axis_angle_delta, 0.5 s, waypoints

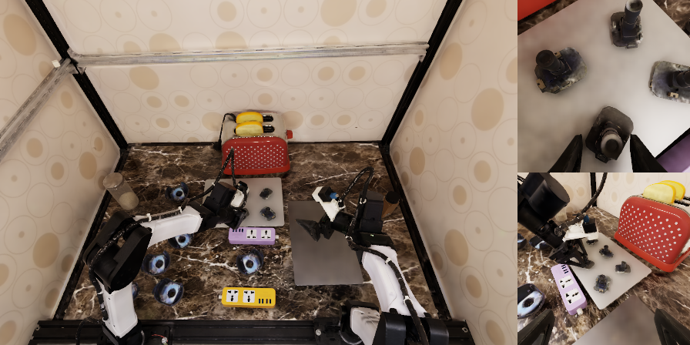R 294 -213 186, 59 74 -31, 78 -62 0, 93. L 378 7 39, 46 -37 -81, -62 -79 1, 45. Camera -110 -72 903, 61 0 -79, -4 -100 -3

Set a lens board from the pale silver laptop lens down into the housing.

right position: 0.0 0.0 0.0
left position: 0.5 -0.9 0.4; rotation: -0.64 -0.65 -0.41 1.3; gripper: 4.4
